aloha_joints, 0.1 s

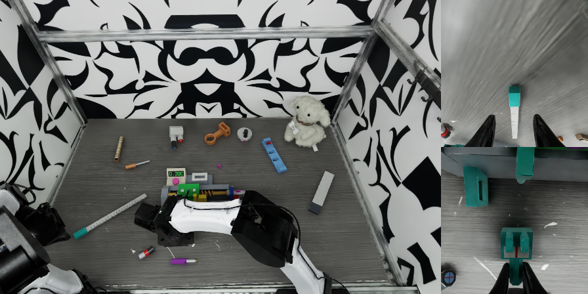R joints 69 123 91 -53 12 66, 186 81 32, 21 1 -98, 4 -100 0, 13. L joints 45 85 52 -56 13 -83, 196 438 68, 14 -18 -97, 80 60 1, 39. Camera -130 -47 861, 64 -1 -77, -1 -100 0
[0.780, 1.487, 0.909, -0.976, 0.223, -1.454, 0.43, 1.199, 2.149, 1.589, -0.932, 0.201, 1.155, 0.15]

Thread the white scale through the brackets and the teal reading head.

[0.780, 1.487, 0.909, -0.976, 0.223, -1.454, 0.44, 1.180, 2.170, 1.630, -0.951, 0.231, 1.157, 0.00]
